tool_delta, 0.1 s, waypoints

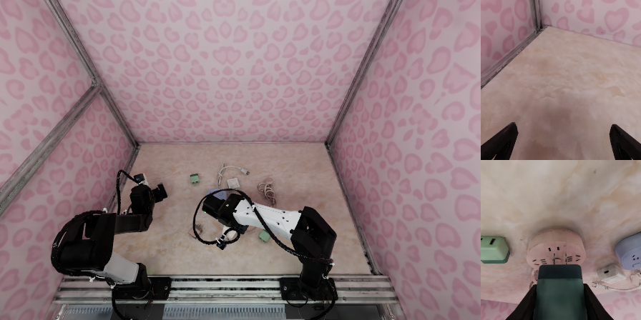R -9 792 339, 15 92 35, -84 -7 54, 39. L -421 813 505, -26 44 86, 94 -8 33, 93. Camera 891, -1 77 64, 100 1 0

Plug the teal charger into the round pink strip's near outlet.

R490495504503485490461 L500500500
